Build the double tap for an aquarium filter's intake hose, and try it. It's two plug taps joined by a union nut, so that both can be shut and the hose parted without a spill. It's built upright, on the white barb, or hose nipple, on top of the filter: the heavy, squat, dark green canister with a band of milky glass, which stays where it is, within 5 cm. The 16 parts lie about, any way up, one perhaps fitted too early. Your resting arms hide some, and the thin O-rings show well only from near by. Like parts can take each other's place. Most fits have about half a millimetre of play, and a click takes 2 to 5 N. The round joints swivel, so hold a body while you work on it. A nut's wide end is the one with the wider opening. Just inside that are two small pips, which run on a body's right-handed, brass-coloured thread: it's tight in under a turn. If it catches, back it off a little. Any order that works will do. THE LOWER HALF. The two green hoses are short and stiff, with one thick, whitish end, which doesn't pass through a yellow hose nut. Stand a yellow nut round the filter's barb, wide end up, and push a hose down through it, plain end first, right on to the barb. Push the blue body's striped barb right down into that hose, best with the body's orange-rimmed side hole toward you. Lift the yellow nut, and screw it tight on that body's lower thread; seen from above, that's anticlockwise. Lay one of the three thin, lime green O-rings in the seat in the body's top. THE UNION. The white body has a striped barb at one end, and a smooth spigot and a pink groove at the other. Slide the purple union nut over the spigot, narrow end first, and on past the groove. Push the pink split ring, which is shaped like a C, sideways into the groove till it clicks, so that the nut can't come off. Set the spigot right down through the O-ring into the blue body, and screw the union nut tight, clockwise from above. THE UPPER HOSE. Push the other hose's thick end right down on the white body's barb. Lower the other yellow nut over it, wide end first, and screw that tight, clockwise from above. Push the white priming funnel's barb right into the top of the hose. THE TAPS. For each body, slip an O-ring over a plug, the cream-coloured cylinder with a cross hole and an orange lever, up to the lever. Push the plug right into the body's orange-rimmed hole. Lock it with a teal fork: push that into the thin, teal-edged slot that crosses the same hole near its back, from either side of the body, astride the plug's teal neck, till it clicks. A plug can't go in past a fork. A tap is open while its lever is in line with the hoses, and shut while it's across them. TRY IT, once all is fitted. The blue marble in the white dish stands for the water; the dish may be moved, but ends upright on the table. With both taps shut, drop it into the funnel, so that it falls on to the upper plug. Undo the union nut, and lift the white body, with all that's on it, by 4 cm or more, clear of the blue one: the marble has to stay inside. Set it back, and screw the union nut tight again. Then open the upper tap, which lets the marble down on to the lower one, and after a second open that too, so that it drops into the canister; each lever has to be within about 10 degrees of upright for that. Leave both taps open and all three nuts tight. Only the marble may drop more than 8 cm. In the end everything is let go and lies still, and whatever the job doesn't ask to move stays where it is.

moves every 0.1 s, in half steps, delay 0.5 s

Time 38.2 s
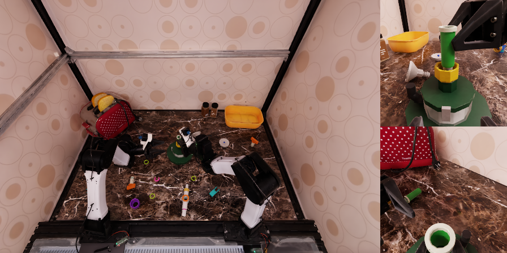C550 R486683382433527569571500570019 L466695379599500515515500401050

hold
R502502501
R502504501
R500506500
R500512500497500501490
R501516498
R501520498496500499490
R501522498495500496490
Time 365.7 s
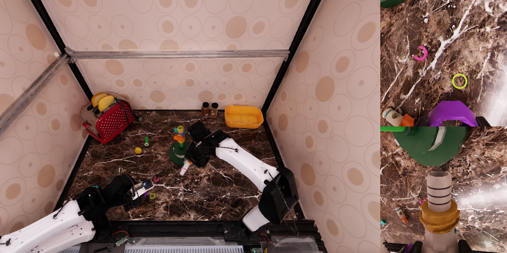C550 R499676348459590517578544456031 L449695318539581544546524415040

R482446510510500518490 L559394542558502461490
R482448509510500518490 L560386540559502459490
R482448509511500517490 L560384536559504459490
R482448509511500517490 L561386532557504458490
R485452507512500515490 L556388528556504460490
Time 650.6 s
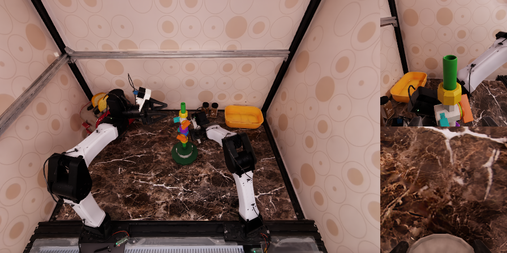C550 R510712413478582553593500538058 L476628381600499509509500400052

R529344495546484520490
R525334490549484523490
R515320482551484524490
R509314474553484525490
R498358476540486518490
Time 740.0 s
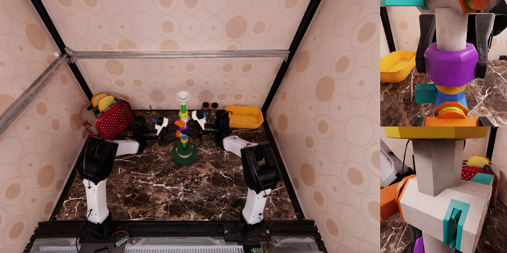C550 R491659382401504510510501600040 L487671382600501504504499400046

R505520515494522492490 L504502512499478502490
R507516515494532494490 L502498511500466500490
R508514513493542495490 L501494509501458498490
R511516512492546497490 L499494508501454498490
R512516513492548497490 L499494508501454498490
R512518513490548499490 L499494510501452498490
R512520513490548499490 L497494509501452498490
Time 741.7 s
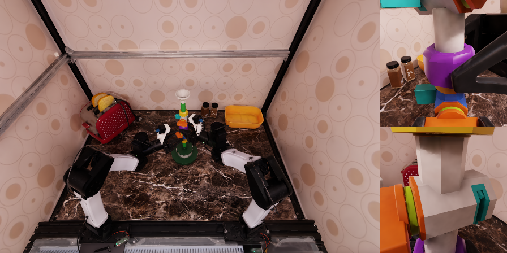C550 R491659384419506558558501581040 L488671380585500553553500415046

R507502492500510500490 L506502496497490501490
R507500492500508500490 L506502496497492501490
R507500492500506500490 L506502496497494501490
R507502492 L506502496497494501490
R508500490 L506504496
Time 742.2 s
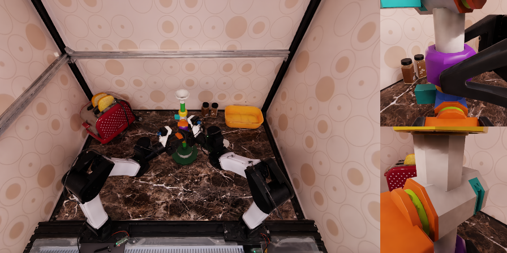C550 R491659384426506567567500574040 L488671379578500562562499422046

R507500492 L506502496
R506500489 L506502496
R505500491 L503502497
R503500492 L503502497
R500500494 L503502497
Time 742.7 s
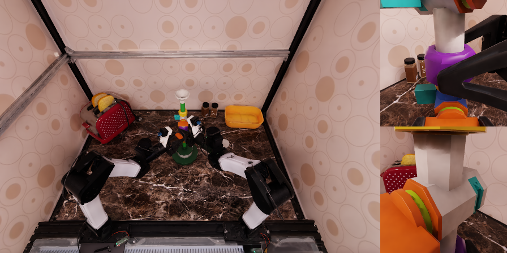C550 R491660384427506568568500573040 L488671379576500565565499424046

R499500496 L501502498
L501504498
hold
hold
hold
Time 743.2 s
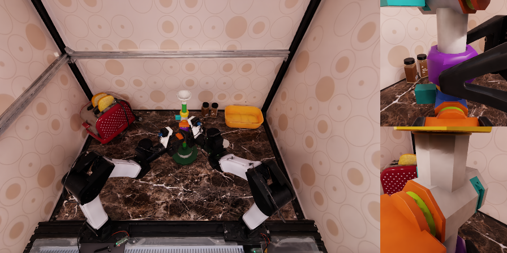C550 R492660384429506570570500571040 L489671379576500565565500424045

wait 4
R498500499500500500533
R498500499500500500533
R498498499500500500521
R497494501 L501504498
R492494493502484501500 L506506489497516503490
R486494485502470501500 L512508483497532503490
R489494483503456499500 L510508482497546503490
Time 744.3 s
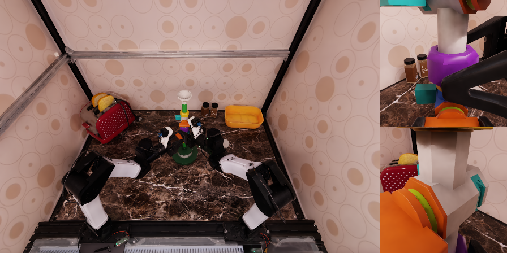C550 R492660383429506570570500571061 L489671379576500565565499424045

R492496487503450499500 L508506482497556503490
R494494494503448499500 L508508484497560503490
R491502495501446498500 L506508483497562503490
R492510493499444496500 L504510482497562503490
R494514492499444496500 L502510482497562503490
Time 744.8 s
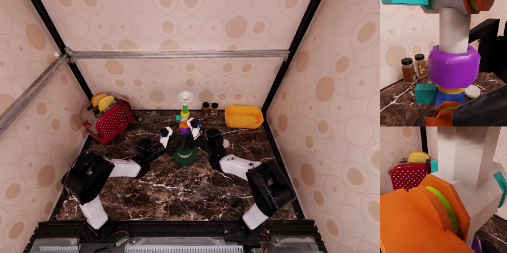C550 R490661380423507563563501577072 L489671378579500561561499421045

R496514492499444496500 L502510482499562504490
R499514491499446497500 L500510483499560504490
R499514496499452497500 L500508487499554504490
R503514499499460497500 L500508489499546502490
R503514503498466499500 L498506493499538502490
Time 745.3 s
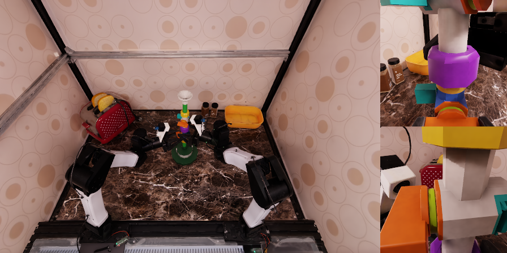C550 R491658380408505538538501592072 L488671380594501535535498406045

R504516506498478499500 L497508490500526500490
R503516510498484499500 L498504495502520501490
R503514516499488497500 L498504499502516501490
R503510522501490498500 L500502506504516499490
R505512523501494498500 L499504504504512499490
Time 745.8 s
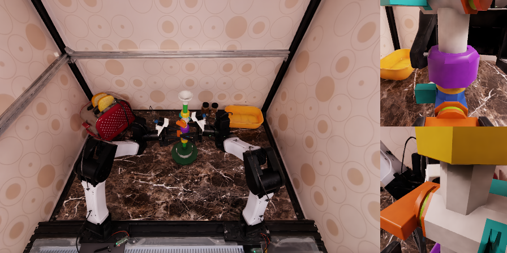C550 R490658379400505508508500600072 L488671382600501505505498400045

R505520517 L499504502504508499490
R504522514 L498504499504506499490
R503520516 L498504499
R505518517 L497504501
R504516514 L497504501
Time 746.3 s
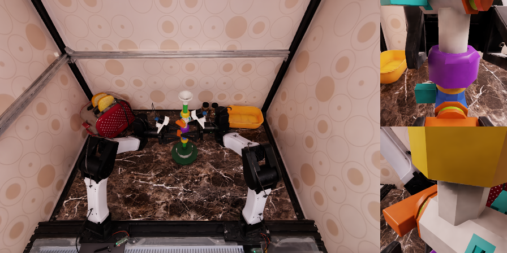C550 R490657380400505500500499600072 L488671382600502495495497400045

R504508508 L499504502
hold
R499496502
hold
hold
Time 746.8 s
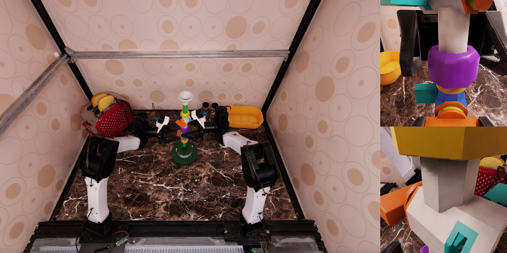C550 R491659381400506499499500600072 L488671382600502494494498400046

hold
hold
R500502500498500499460
R500502500500500500460
R500500500500500500477
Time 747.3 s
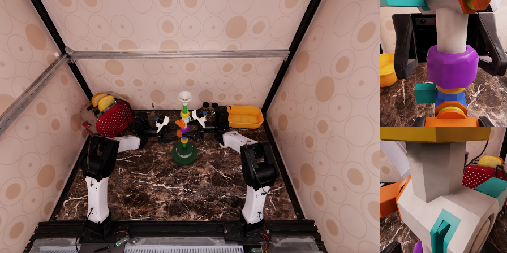C550 R491659381400506499499500600072 L488671382600501492492500400046

R500500500500500500491
R500500500500500500491
R500500500500500500491
hold
hold
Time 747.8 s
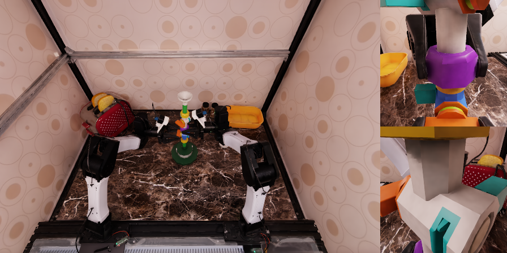C550 R491659381400506499499500600040 L488671382600501492492500400046

R499508502496502499490
R501514504494504498490
R498510512496514499490 L502498505500486500490
R498506518498526499490 L504494512501472498490
R500502519497540501490 L500496513499458497490
R506500519497552501490 L498492512497448497490
R510496520497558503490 L498492512494442498490
R512494521497560503490 L496494511494440498490
R514494522497560503490 L495494513492440497490
R517496519497562503490 L493494513493440495490
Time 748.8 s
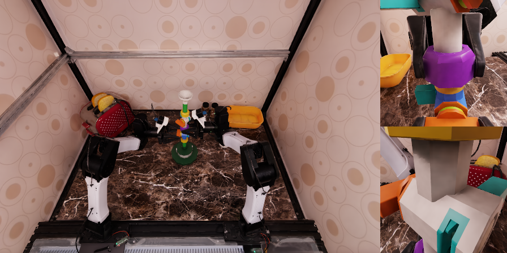C550 R491659382400505503503499600040 L488671383600501497497503400046

R517496519497562503490 L493494513493440495490
R521498518497562503490 L493494513492440497490
R519498513497556503490 L495494509492444497490
R518500510497548503490 L497496508492452497490
R516500508499542504490 L498496506492458497490
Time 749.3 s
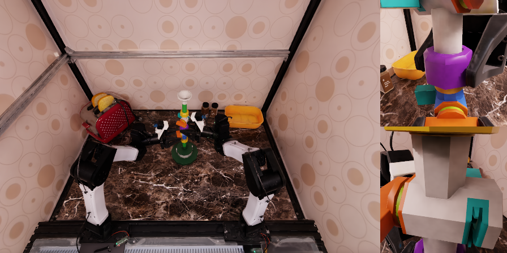C550 R490659383406505533533499594040 L488671381596499528528503404046

R514500503499534502490 L501496503492466497490
R510502501499530502490 L504498501490472499490
R507502498499528502490 L505498498490476499490
R507502498497524501490 L504498499490478499490
R509502499497522501490 L504500499490482499490
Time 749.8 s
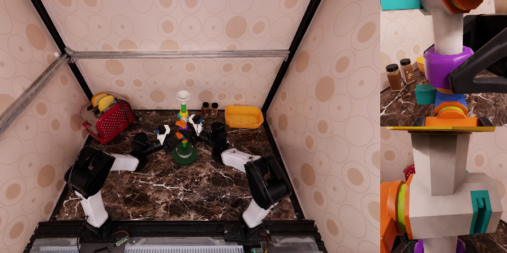C550 R491660383416506554554500584040 L488671379587499549549503413046

R509502499497518501490 L504498499490486499490
R509502499497516501490 L504498499490488499490
R509502499497516501490 L504498499490488499490
R509502499497516501490 L504498499490488499490
R509502499497514501490 L504498499490488499490
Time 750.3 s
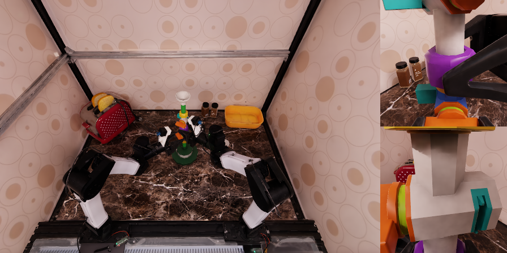C550 R490660383420505560560499580041 L488671379582499557557503418045

R508502501496512501490 L504498501490488499490
R506502500496510501490 L504498501490488499490
R506502500496510501490 L504498501490488499490
R506502502496508501490 L504498501490488499490
R506502502495506502490 L504498501490488499490
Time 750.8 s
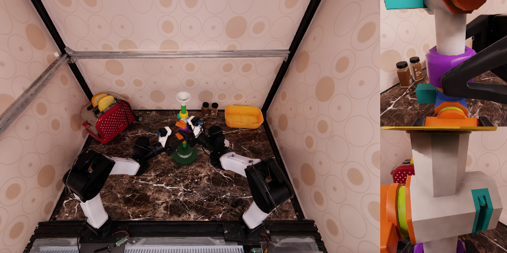C550 R491660383422505563563499578041 L488671378582499557557503418045

R506502502495506502490 L504498501490488499490
R506502502496506501490 L504498501490488499490
R506502502496506501490 L504500501490488499490
R506502502497504501490 L503500503490488499490
R506502502 L503500503490488499490
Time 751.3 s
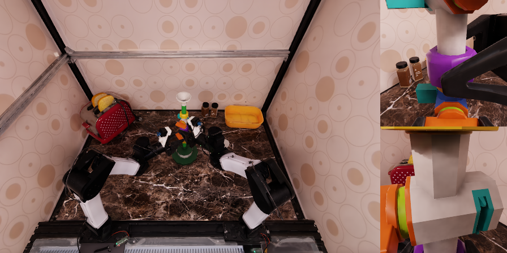C550 R491660383423505564564499577041 L488671378582499557557503418045

R506502502 L503498503490488499490
R503502499497498501490 L504500499490494499490
R501504496497492501490 L505500498490500499490
R504502499497492501490 L501500503492500499490
R508502503497490501490 L500498506492500499490
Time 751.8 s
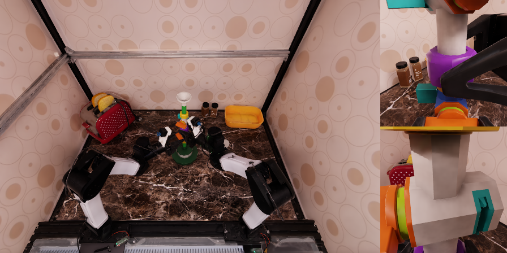C550 R491660383424505565565499576041 L488671378582499557557503418045

R506502502497490501518 L500498506492500499490
R504502501497490501518 L500498506492500499490
R501500498500490500513 L501498504494500500490
R501492498504488501500 L502498501494500500490
R501488498506488500500
R499486497508488501500
R497486497508490501500
R493486495508490501500
R509488475508488501500 L499498502496500501514
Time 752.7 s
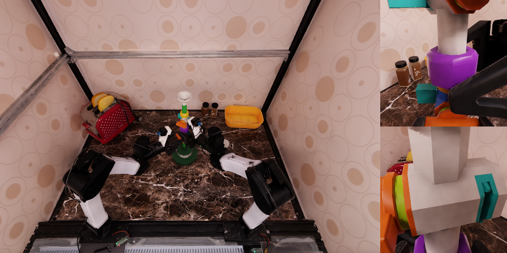C550 R491662383424508565565503576057 L489671379582499557557501418045

R527490459506488500500 L499498502496500501514
R551494444503490499500 L500496500496500499511
R560490436503492499500 L500458500512500491500
R548490447503494499500 L500438500519500488500
R548498453501498498500 L488436492519500488500
